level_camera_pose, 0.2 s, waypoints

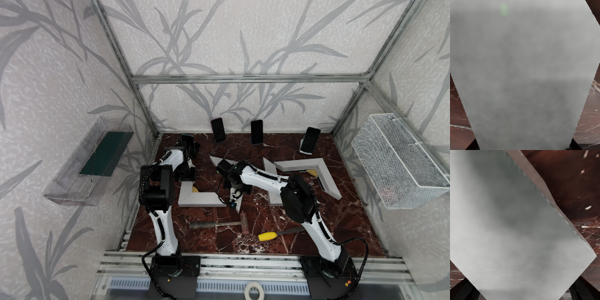R 43 865 431, 6 97 24, -97 0 26, 83. L -220 870 475, 1 100 -1, 100 -1 -1, 59. Camera 892, -2 79 62, 100 3 0
R511716358506597524403500526083 L445718369501600499600499499059

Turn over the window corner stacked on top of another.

R512717358506597523404500527084 L444720368499600497600501500091
